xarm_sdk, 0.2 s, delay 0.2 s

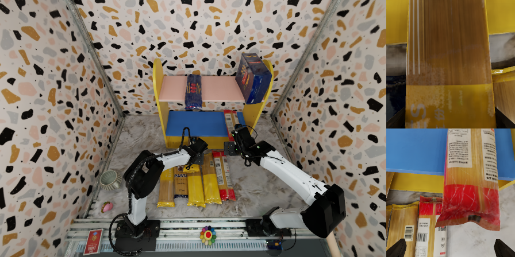R 336 -169 189, 65 1 -76, 4 -100 1, 94. L 355 48 40, 49 -3 -87, -10 -100 -1, 81. Camera -126 59 880, 65 -2 -76, -1 -100 1
right.set_servo_cartesian([336.0, -169.4, 188.8, 178.9, -40.3, 3.0])
right.set_gripper_position(841)
left.set_servo_cartesian([355.1, 48.4, 39.9, -179.0, -29.3, -6.0])
left.set_gripper_position(721)

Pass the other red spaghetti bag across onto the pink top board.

right.set_servo_cartesian([293.2, -153.7, 135.9, 179.2, -33.4, 1.5])
right.set_gripper_position(850)
left.set_servo_cartesian([355.2, 48.3, 40.0, -179.0, -29.3, -6.0])
left.set_gripper_position(359)
